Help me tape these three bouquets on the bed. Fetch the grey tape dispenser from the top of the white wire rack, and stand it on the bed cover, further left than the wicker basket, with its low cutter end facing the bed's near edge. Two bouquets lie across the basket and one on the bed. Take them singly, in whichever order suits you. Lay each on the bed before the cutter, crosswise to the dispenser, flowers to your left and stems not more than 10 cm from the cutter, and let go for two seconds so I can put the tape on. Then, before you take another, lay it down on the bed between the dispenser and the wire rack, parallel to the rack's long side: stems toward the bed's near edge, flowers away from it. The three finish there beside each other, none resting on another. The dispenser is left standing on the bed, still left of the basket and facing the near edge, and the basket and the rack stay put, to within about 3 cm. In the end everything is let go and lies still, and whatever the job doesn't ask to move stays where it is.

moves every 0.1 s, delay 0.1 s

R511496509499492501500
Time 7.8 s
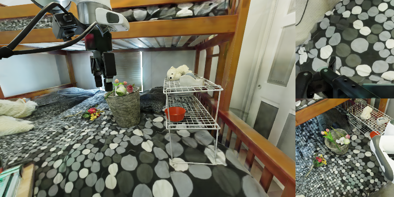C517 R472523342499600496438502578088e380438269

R523492517498484502500
R523492517498485502500
R532490522496482503500
R537489524495479503500
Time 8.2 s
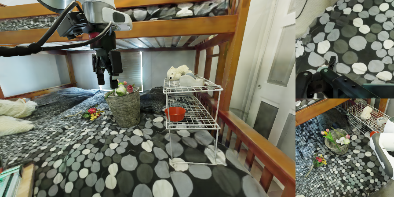C517 R475521345499600496430502571088e383437272

R530490520495483503500
R533488522494481503500
R536487523493478503500
R529488518495482503500
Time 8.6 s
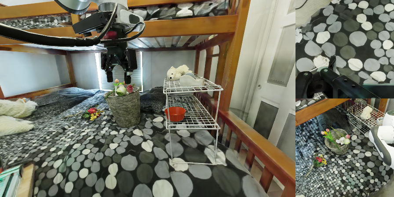C517 R483519351499600493418504557088e392435278

R532487521494481503500
R536486523494478503500
R529487518495483502500
R533487521494481502500
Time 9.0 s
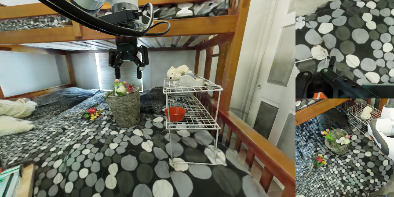C517 R490516357500599489408504540088e400434286

R536486523493479502500
R530488518494483502500
R533487522494481502500
R537486524494478501500
